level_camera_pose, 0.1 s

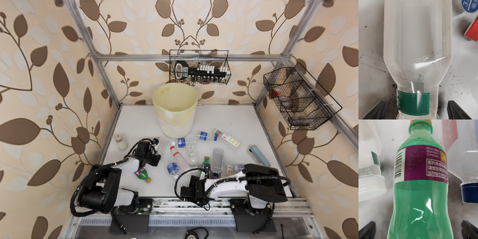R 129 858 258, 16 77 62, 97 -1 -24, 93. L -161 869 407, 25 83 50, 90 0 -44, 69. Camera 891, -1 78 63, 100 1 0
R532715314516577562597499476093 L460717352525583550590500456069

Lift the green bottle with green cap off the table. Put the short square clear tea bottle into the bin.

R533715315516577562597499476053 L460718351525583550590500456065
